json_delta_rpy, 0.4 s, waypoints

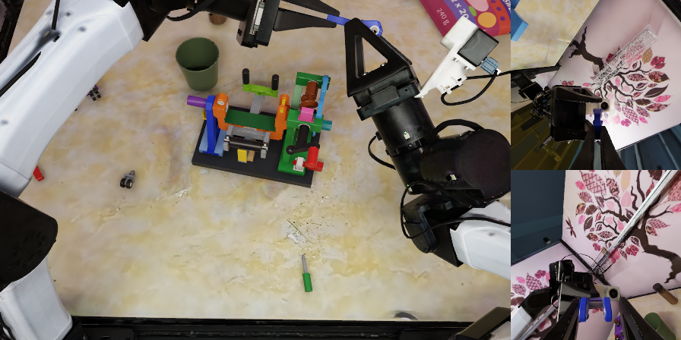R 335 -101 338, 78 46 42, 60 -36 -72, 47. L 351 -60 348, -8 -96 -28, 67 -26 70, 7. Camera -2 12 712, 41 1 -91, 1 -100 -1

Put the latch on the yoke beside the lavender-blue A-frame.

{"right": {"position": {"x": 3.0, "y": 1.7, "z": 7.1}, "rotation": {"roll": 0.4, "pitch": -0.1, "yaw": 0.2}, "grip": 0.52}, "left": {"position": {"x": 0.1, "y": -0.1, "z": 0.3}, "grip": 0.00}}
